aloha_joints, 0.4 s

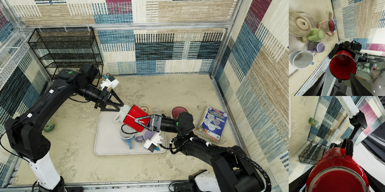R joints 24 71 23 64 -58 -110, 220 -54 262, 14 98 14, -55 -5 84, 87. L joints -24 104 106 -79 62 -11, 273 25 287, -26 -85 -45, -20 -41 89, 56. Camera -152 -79 870, 63 -1 -77, -3 -100 -2
[-0.417, 1.806, 1.850, -1.375, 1.086, -0.184, 0.59, 0.420, 1.242, 0.404, 1.119, -1.008, -1.916, 0.93]

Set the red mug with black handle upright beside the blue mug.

[-0.421, 1.819, 1.850, -1.392, 1.118, -0.187, 0.59, 0.414, 1.201, 0.413, 1.155, -0.994, -1.944, 0.50]
